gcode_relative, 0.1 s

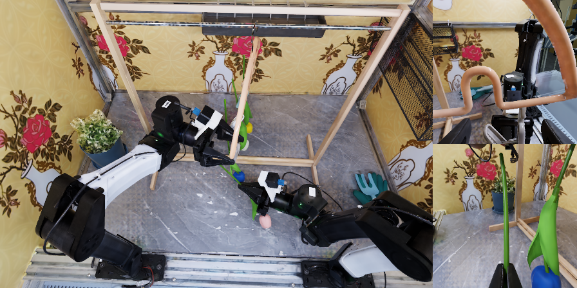R 205 -23 163, 37 93 -1, 93 -37 0, 4. L 231 10 318, -34 -94 0, -94 34 1, 67. Camera -110 37 836, 57 3 -82, 4 -100 -1

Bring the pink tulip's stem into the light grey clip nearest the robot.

T1 G91 G1 X0.5 Y3.2 Z3.7 A0.4 B-0.2 C0.0 S0.0
T2 G91 G1 X0.0 Y0.0 Z0.0 A0.0 B0.0 C0.0 S68.0
